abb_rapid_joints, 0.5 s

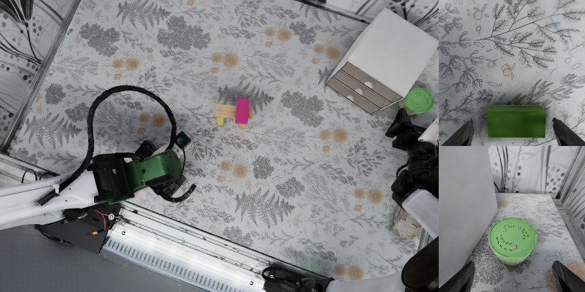R joints -20 118 53 42 -21 -9, 502 -430 58, 93 3 -37, 4 -100 0, 86. L joints -53 75 32 -31 -7 -25, 172 129 26, 30 -14 -94, -44 -90 -1, 86. Camera 159 -21 768, 14 6 -99, 35 -94 0
T_ROB_R: MoveAbsJ [-20.5,118.5,52.7,41.6,-20.9,-9.0], vmax, fine, tool0;
T_ROB_R: g_MoveTo 86.4;
T_ROB_L: MoveAbsJ [-53.1,74.9,32.1,-30.7,-7.2,-25.2], vmax, fine, tool0;
T_ROB_L: g_MoveTo 86.3;

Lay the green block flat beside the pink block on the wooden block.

T_ROB_R: g_MoveTo 87.3;
T_ROB_L: MoveAbsJ [-53.1,76.3,30.9,-27.3,-7.2,-25.3], vmax, fine, tool0;
